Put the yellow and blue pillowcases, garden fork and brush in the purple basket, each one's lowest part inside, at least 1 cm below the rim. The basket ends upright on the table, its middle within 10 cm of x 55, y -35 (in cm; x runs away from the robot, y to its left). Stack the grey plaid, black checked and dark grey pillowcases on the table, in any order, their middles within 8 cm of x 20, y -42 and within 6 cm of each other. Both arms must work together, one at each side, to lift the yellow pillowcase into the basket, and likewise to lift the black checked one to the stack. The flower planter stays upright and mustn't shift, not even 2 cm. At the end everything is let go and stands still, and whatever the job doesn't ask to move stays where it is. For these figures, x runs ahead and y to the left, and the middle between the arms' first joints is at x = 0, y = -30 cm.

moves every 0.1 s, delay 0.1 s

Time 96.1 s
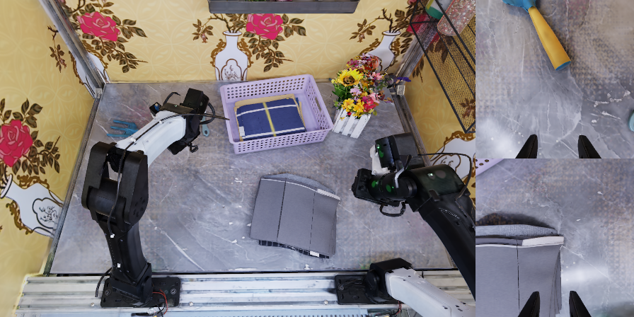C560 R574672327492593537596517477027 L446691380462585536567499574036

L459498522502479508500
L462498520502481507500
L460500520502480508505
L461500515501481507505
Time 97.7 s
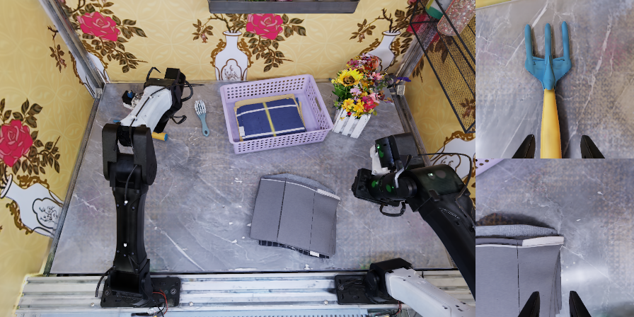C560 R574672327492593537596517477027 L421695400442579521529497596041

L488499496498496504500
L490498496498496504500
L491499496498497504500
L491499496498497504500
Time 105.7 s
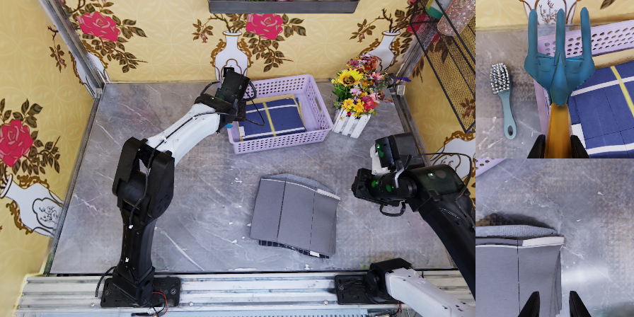C560 R574672327492592537596517477027 L493677402506573569600500491022

L558497513507531498490
L558497512506532498490
L558496512507532498490
L558496510507532498490
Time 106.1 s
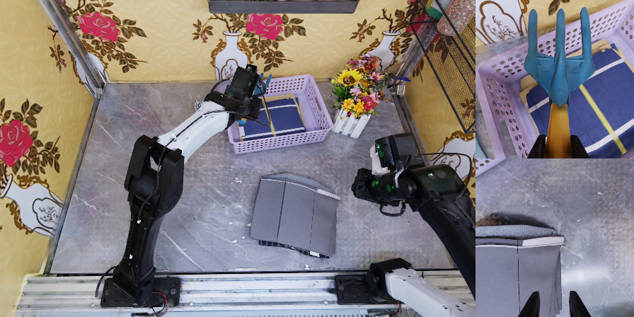C560 R574672327492592537596517477027 L508677404525571566593500464022

L557498507506532499490
L550509504503529500490
L544518502501526501490
L530534499498519502490
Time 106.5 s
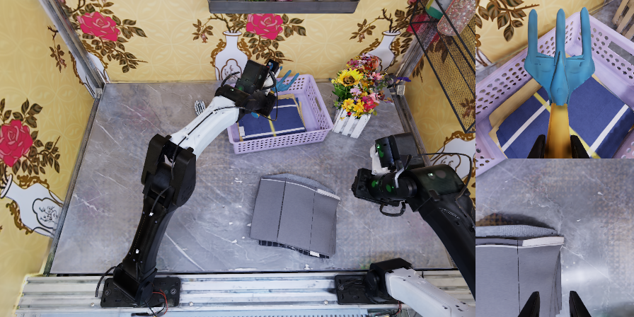C560 R574672327492592537596517477027 L522676407542568560581502441022

L520542498497513502490
L514540498497509501490
L512533500498507500490
L511528501499505500490
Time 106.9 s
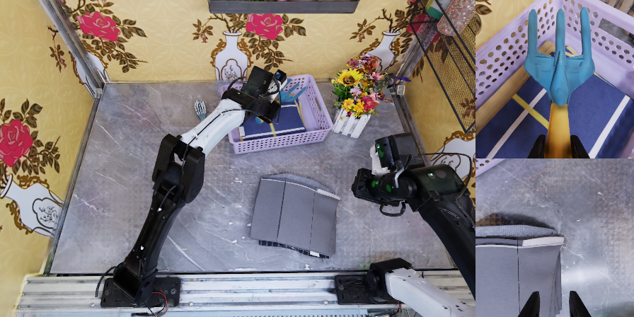C560 R574672327492592537596517477027 L526687407545573552575502434022

L511524501499505499490
L511519502500504499490
L511515502500504498490
L511511503501504498490
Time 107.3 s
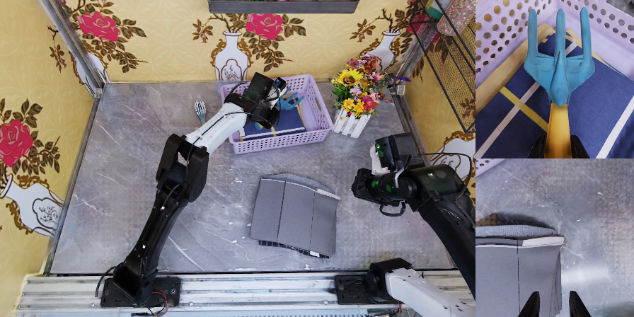C560 R574672327492592537596517477027 L525694406543576549574501433022

L511510503501504498490
L511510503501504498490
L511512502500504499490
L510512502500504499490
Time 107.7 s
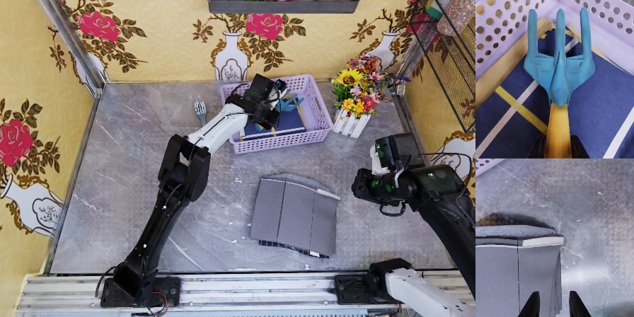C560 R574672327492592537596517477027 L526696407542577548574501433022

L510509501500504498516
L509507501501504498516
L509504501501504498515
L509505501501504498500
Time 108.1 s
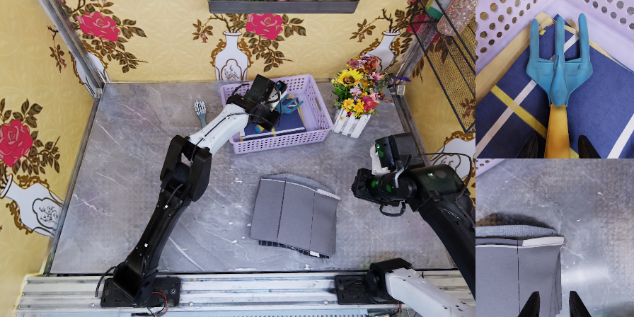C560 R574672327492592537596517477027 L526698407542578547574501433037

L509506501501504498500
L508510499500504498500
L507510500500503498500
L506507500
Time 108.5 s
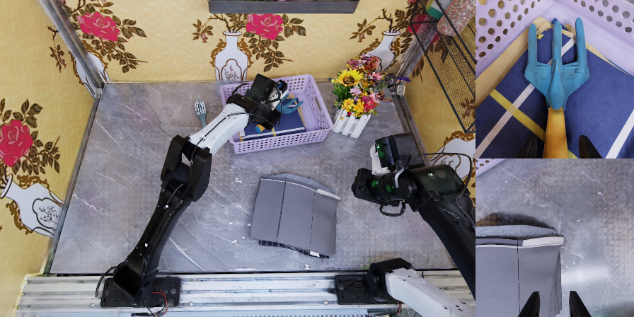C560 R574672327492592537596517477027 L527698407543577547573501431038

L504504501
L503501501
hold
L499503500
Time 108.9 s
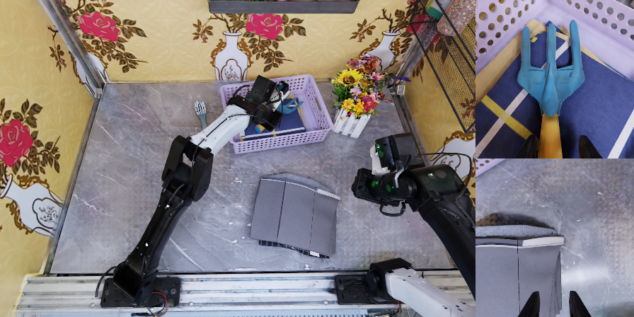C560 R574672327492592537596517477027 L529698407546576547572500430038

L498503499
L498504498
L498504498
L498502499
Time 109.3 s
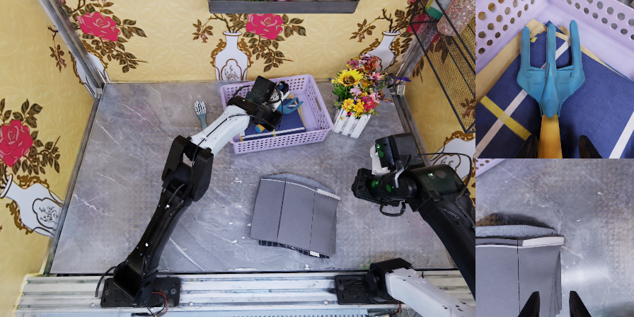C560 R574672327492592537596517477027 L528699407545576547572500430038

L499498500
L500498500
L499498501
L500498500
L499490500501500500500
L499483500503500499500
L499462500506500496500
L499442500509500494500
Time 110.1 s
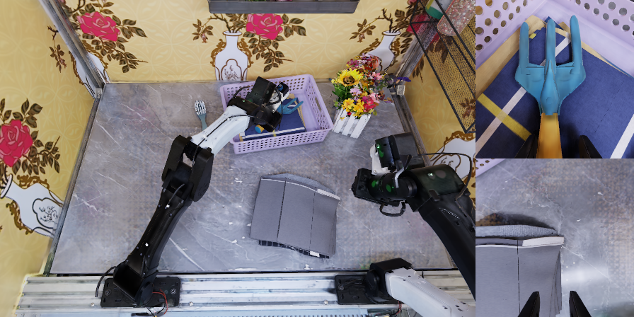C560 R574672327492592537596517477027 L528700407545576546572500430038

L498420500512499492500
L500425504512499492500
L499417505514499491500
L489427507512495492500
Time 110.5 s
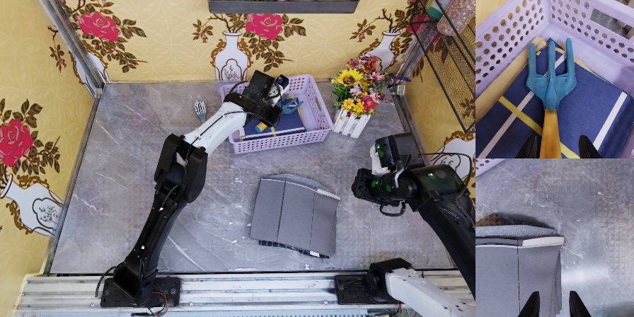C560 R574672327492592537596517477027 L528687406548571551572501430038

L478435507510491494500
L466448509507485495506
L455457514505481496506
L455466516504481497500
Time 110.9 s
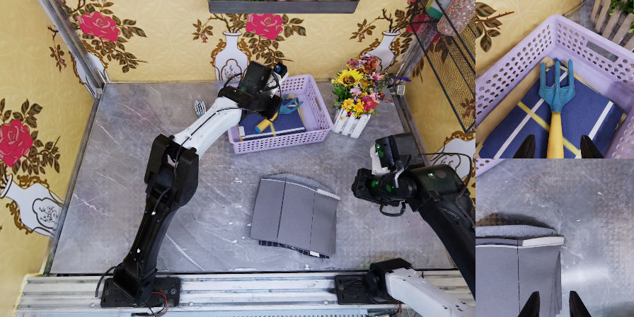C560 R574672327492592537596517477027 L525675406548567557575502434042

L452471518504480498500
L450474516503479498500
L455473513503480498500
L452470514504479497508
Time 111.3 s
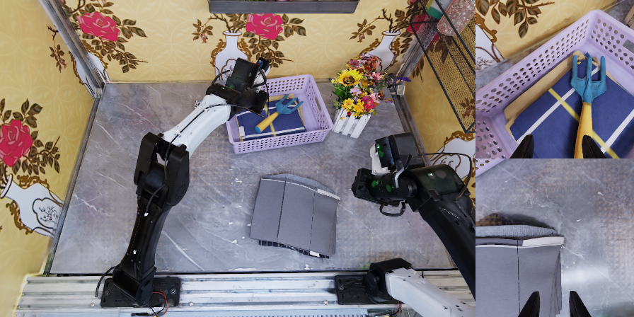C560 R574672327492592537596517477027 L512675410537568563585502448043

L449469514504478498508
L452471512503479498500
L449472513503478498505
L447476510502477499505
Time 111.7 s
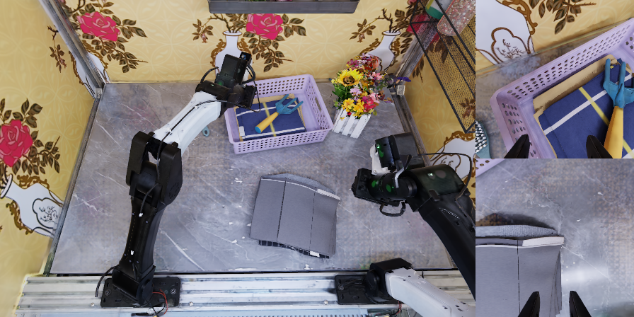C560 R574672327492592537596517477027 L500673414525568569593502464052

L451476508502479499500
L450483507502479500500
L449490507502478500500
L455492505502481500500
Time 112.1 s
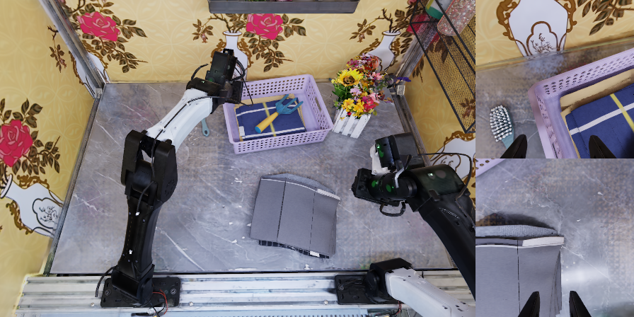C560 R574672327492592537596517477027 L488674417512569572598502481055

L458500506504482499500
L462505507506482498500
L464509508507483498500
L466506511508483498500
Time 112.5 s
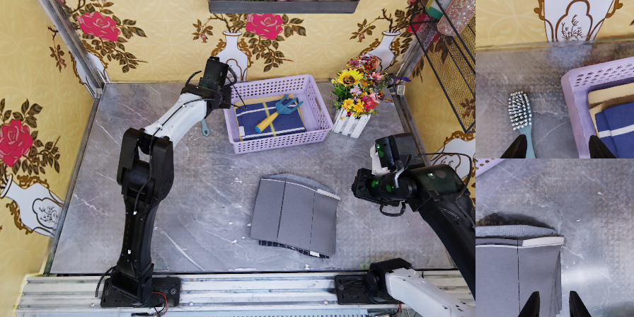C560 R574672327492592537596517477027 L478683417501571570600503496055

L469503514510484498500
L472504514509485498500
L475507512508487499500
L477509510506489499500
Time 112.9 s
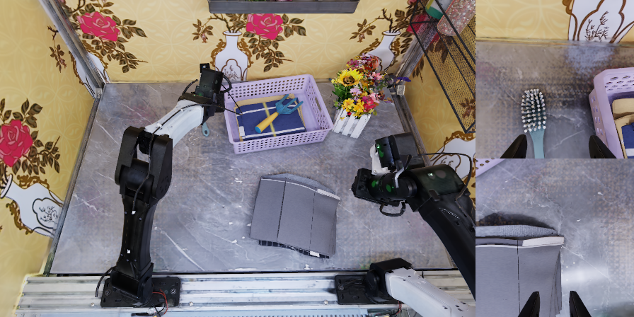C560 R574672327492592537596517477027 L472688419493568573600501508055

L481507508504491500500
L482508507503492500500
L483507506503492500500
L483508505503493501500
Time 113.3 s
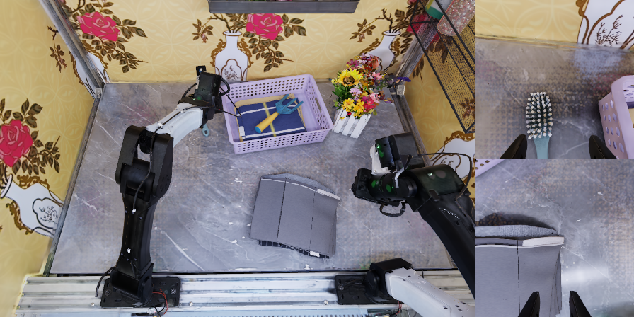C560 R574672327492592537596517477027 L469690421490566575599500513055

L482509505502493501500
L482509505502493501500
L482509505502493501500
L483508504501493501500
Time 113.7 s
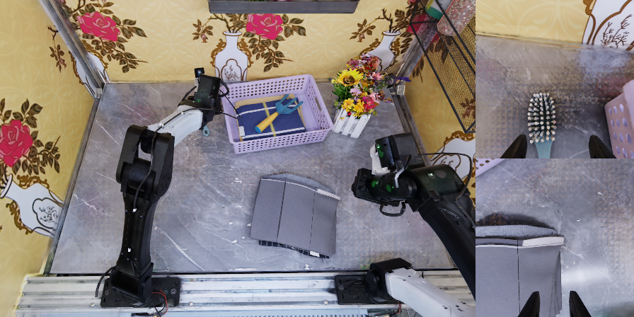C560 R574672327492592537596517477027 L468693421488565575599500515055

L484506503501493501500
L486503503501494501500
L487500503501495501500
L487500503501495501500
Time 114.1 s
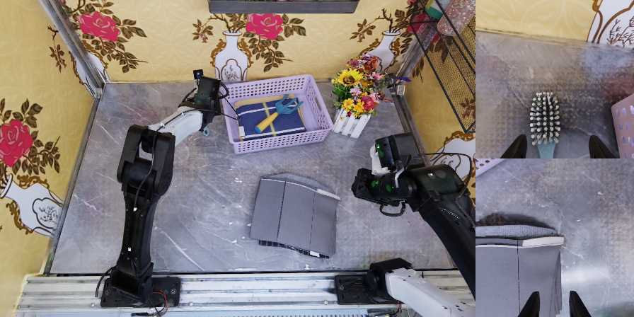C560 R574672327492592537596517477027 L467695421487565575598500517055

L488500503501495501500
L487500503501495501500
L489500503501496501500
L493499502
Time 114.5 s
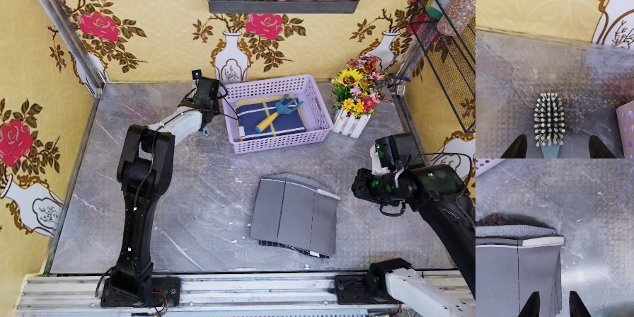C560 R574672327492592537596517477027 L465695422485565575598500520055

L497498502
L501497501
L502498501
L502498501
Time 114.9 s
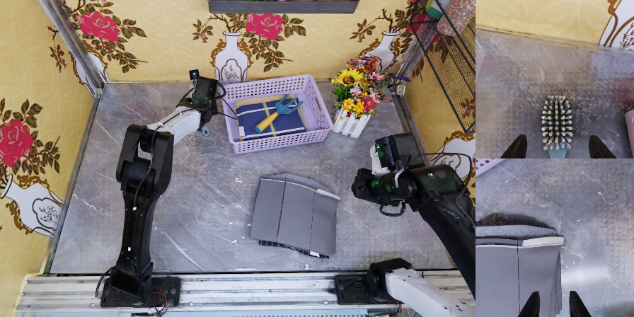C560 R574672327492592537596517477027 L463695422483564575598501522055

L502498501
L502498501
L502498501
L502498500
L502498501
L502498500
L502498500
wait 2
L500503502
L500507503
L499518507
L498528510500499500500
L497534511
L495534510
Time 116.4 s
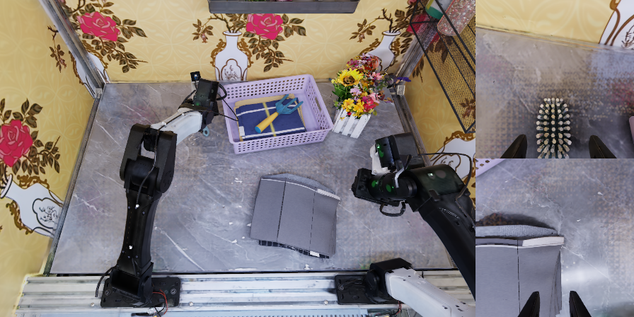C560 R574672327492592537596517477027 L464700424483564575598501522055

L494526508501499499493
L494517507502499499493
L495508506502499499492
L496508503
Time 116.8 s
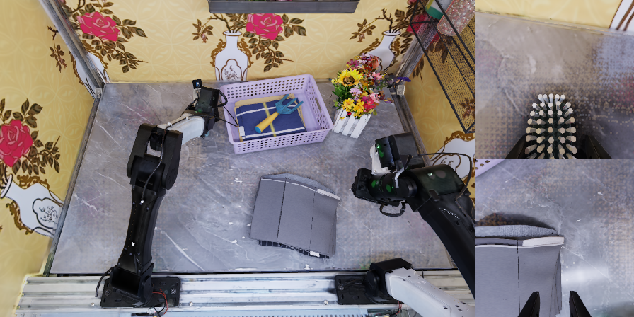C560 R574672327492592537596517477027 L464709426482564575597501523048

L496508501500500500460
L496508500499500500460
L496509499498500500467
L496509499498500500467
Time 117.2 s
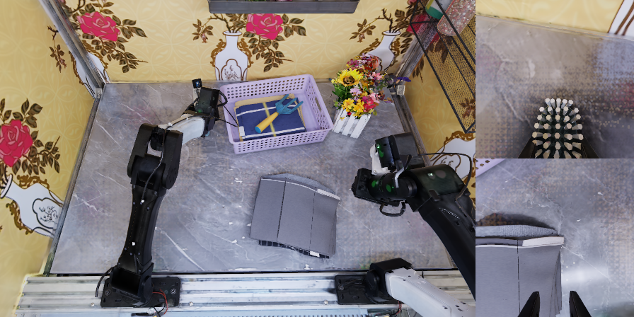C560 R574672327492592537596517477027 L464708427482563576597500523034

L496509499498500500467
L496500498
L497492497
L500473494
L503455491
L506435488
L510416487
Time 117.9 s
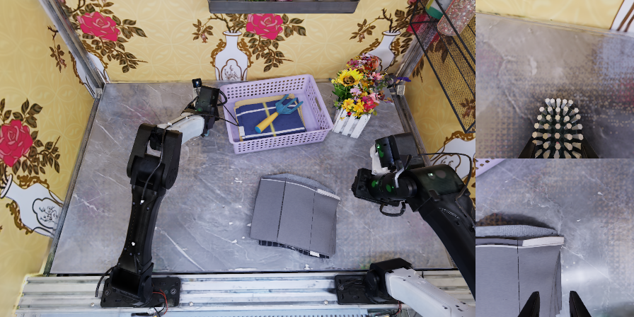C560 R574672327492592537596517477027 L463707426482566573597502523034

L509424492504500499490
L510434491504500499490
L508451488
L505469488
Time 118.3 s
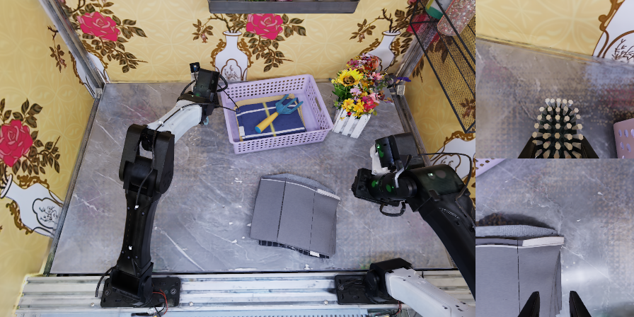C560 R574672327492592537596517477027 L465690425483564575597499523034

L503473490
L502472493
L503470495503499500490
L503469496504499500490
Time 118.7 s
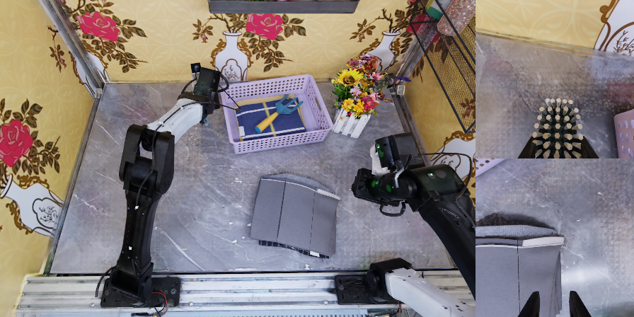C560 R574672327492592537596517477027 L465690423482567572597502523034

L503468497504499499490
L504471498504500499490
L503478499504500499490
L501490500
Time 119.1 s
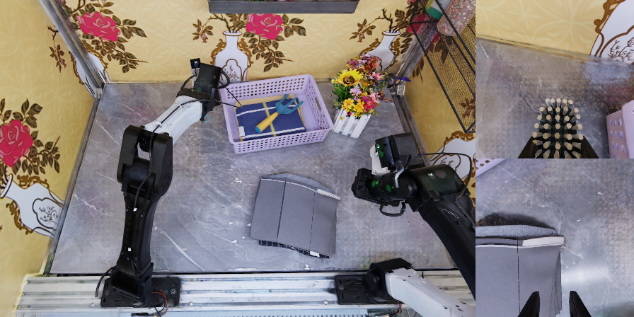C560 R574672327492592537596517477027 L466684423482565574597500523034

L499503499
L499509500
L499509500
L499509500
L499509500
L499509499
L499509500
L500508500
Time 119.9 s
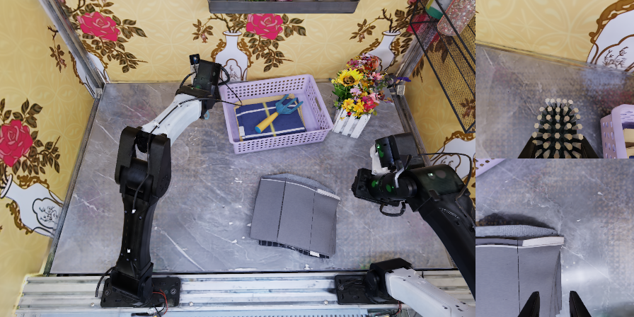C560 R574672327492592537596517477027 L466680423482563575597499523034

L500507500
L500507500
L506503500499503500490
L513499501500505500490
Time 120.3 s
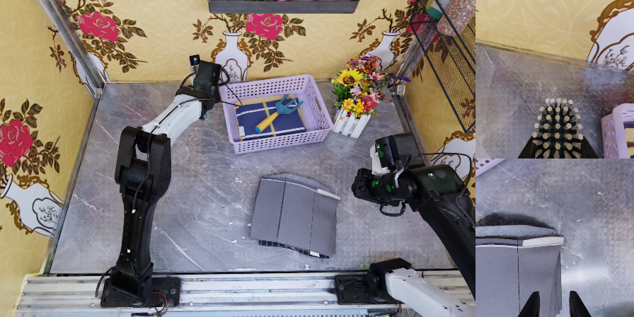C560 R574672327492592537596517477027 L466681423482563575597500523034

L527492502501511500490
L540486502502516500490
L544483503503517500490
L548479505505518499490
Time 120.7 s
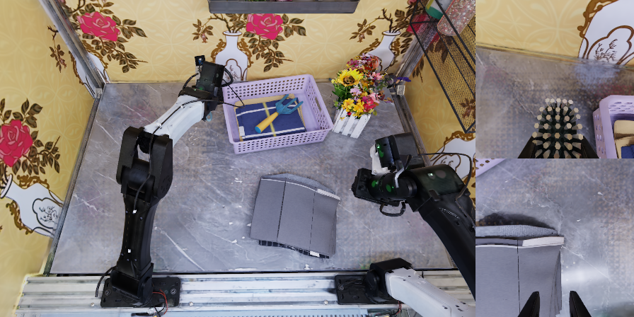C560 R574672327492592537596517477027 L472681422487564576599500516034

L549479507506519499490
L544483507505518499490
L547487506505519499490
L550490505505521499490
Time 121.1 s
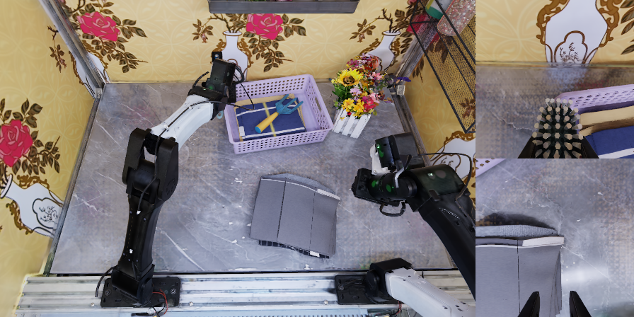C560 R574672327492592537596517477027 L484677422500561579600499500034

L546491505505519499490
L549490505506520498490
L552489505506521498490
L547487505506519498490
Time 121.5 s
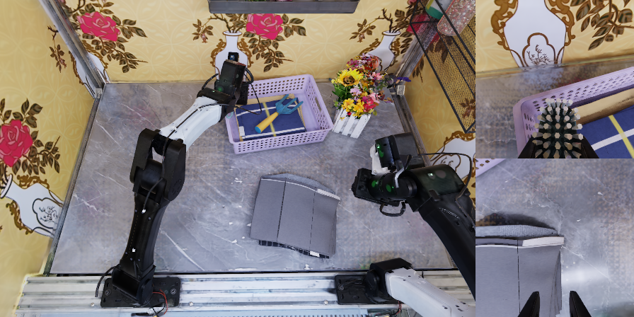C560 R574672327492592537596517477027 L496678423514559579599499483034

L550489505506520498490
L551492503506521499490
L542493503505517499490
L536504501502515500490
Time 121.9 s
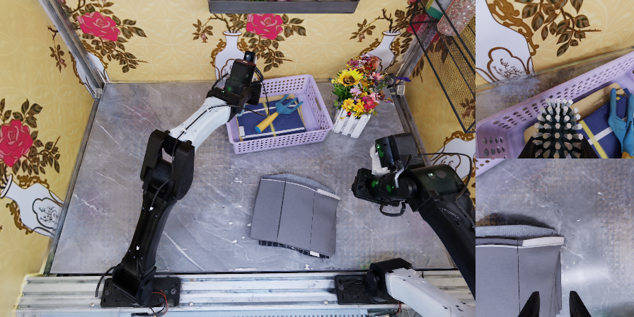C560 R574672327492592537596517477027 L509678424527556578594500467034

L531513501500513501490
L523525501497510502490
L515532499494508503490
L510533497493506503490
